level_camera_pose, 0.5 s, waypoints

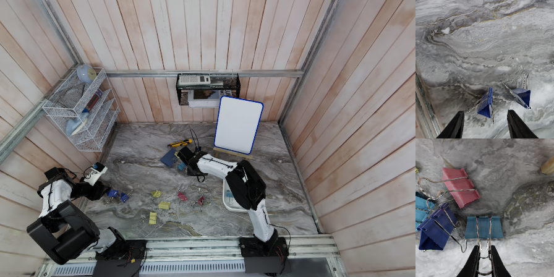R -46 853 470, 3 92 39, 100 -3 -2, 17. L -485 786 349, 26 83 49, 89 -1 -45, 49. Camera 895, 0 78 63, 100 0 0
R488713367503592539600497498017 L379696337526583549589499455049

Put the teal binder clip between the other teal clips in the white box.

R493694364501592540600499499000 L379696337525583549589499455050
